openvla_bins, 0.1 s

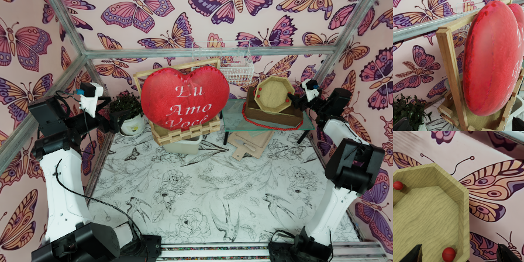R 473 -189 835, -44 -65 62, 80 -59 -6, 62. L -266 -83 592, 56 -52 65, 81 50 -30, 89. Camera 800, -1 -63 -77

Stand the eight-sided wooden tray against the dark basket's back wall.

130 130 126 128 128 128 211 128 128 128 128 128 128 254
